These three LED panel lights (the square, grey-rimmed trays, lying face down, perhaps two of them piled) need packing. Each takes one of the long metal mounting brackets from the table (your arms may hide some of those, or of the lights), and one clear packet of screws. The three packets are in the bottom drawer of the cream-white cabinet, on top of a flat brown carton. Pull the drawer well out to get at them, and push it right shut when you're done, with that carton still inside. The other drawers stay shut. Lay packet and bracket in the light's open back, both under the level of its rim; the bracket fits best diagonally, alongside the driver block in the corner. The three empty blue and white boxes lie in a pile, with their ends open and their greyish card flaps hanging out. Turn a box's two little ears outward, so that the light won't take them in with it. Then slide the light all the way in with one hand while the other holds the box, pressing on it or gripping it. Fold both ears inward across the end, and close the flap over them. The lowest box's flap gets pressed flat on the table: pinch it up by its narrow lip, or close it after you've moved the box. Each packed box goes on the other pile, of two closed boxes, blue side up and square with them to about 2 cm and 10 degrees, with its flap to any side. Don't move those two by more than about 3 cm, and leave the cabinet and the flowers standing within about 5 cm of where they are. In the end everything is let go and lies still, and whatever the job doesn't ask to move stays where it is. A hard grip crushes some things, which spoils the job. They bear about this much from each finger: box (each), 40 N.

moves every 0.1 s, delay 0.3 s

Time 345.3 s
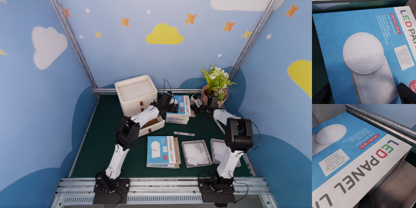C549 R570692414437550560569502572000 L537690410547567558588471461092

R470495491502486506500 L538486491507515489500
R470493490503486506500 L538484491507515489500
R470491490503486506500 L538483491507515488500
R470491490503486506500 L538483490507514488500
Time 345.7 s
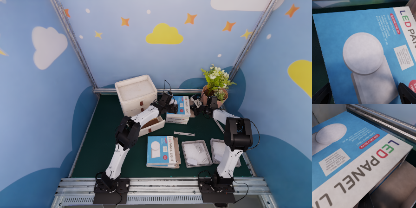C549 R570694414436550559569503572000 L537691410547567557588472461092

R470492489502486506500 L538483490507514488500
R470492489502486506500 L538483490506514488500
R470492489502486506500 L538482490506514488500
R470492489502486506500 L538482490506514488500
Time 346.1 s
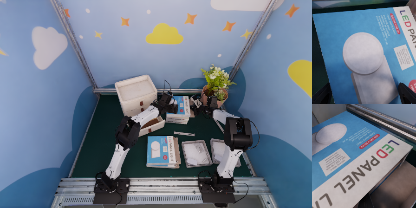C549 R570694414436550559569502572000 L537691410547567557588472461092

R470499491502486506500 L538488492506514489500
R470506494502486506500 L538493494506514489500
R470510494502486506500 L538497495507514488500
R470510493502486506500 L538497495507515488500
R469506492503486506500 L538495494507515488500
R469504490503486507500 L539493493507515488500
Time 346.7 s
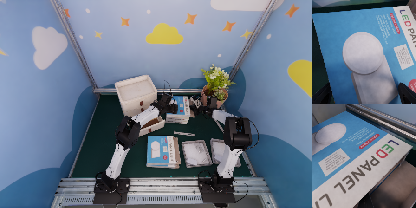C549 R570697415436550559569503573000 L537694411546568557588472461093

R475504491502489505500 L528502493504511492500
R481506491500491503500 L518513493501508496500
R484504492499492502500 L515515493500507497500
R490504495499495501500 L505517497500503500500
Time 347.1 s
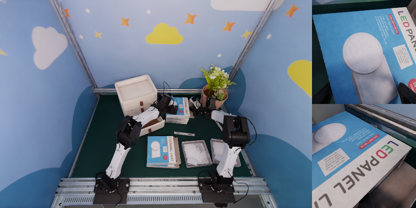C549 R570700416436549559569502573000 L537696412547567558588472461092

R498504498499498499500 L494522501499500504500
R507501506503502496500 L495524500499500504500
R516497513506505493500 L496527500499500503500
R517494504501502495500 L496526499499501503500
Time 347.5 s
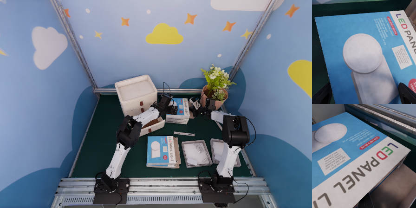C549 R570701416437550559569502572000 L537697412547567558588472461092

R516494493494498498500 L496525499498501503500
R517487488491495500500 L496525498497501504500
R514480486491493502500 L496526498497501504500
R511481482495493501500 L496525498497501504500
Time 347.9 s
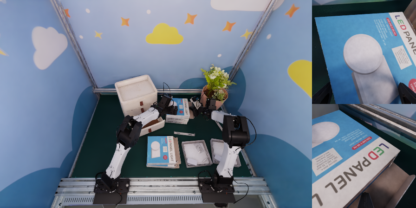C549 R576701418442553562572499569000 L537697412548566558587472461092

R509485478498494501500 L496525498497501504500
R508490473498495500500 L496521498497501504500
R508492470498495500500 L496517497497501504500
R506502473497495499500 L496513496497500504500
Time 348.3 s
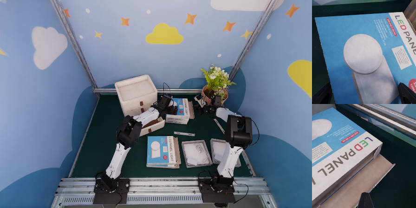C549 R582697417441555559571501570000 L537697412548566559587472460092

R503510477496495499500 L496510496496500504500
R501516480496496499500 L496510496496500504500
R501519481496496500500 L496510497496500503500
R499521488497497500500 L496510497496500503500
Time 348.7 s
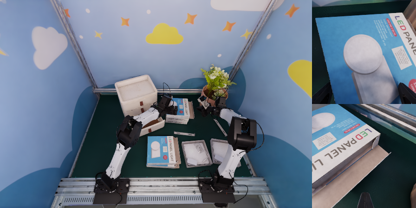C549 R587698411443558558571500570000 L537697412548565559587472460092

R498521496498497500500 L496510497496500504500
R495523501499497500500 L496510496496500504500
R495529502497497500500 L496510496496500503500
R495525500497498500500 L496510497497500503500
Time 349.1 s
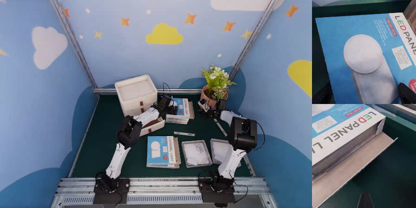C549 R588702409443559557571500570000 L537697412548565559587472460092

R493519502498498500500 L497509496497500503500
R490513504 L497509496497500503500
R488513504498497500500 L497509496497500503500
R486513504497497501500 L496509497498500502500
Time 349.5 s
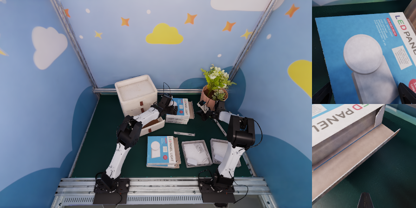C549 R588708411444560557571500570000 L537697412547566558587472460092

R487510505497498501500 L497508498
R488507507 L497508498
R489506507 L498507497
R489506507 L498507497
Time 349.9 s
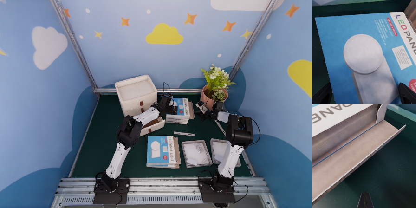C549 R586711412444560556571500571000 L537697412547566558587473460092

R491506504 L498507497
R492504502 L498507498
R493503500 L498507498
R493503500498498501500 L497507498
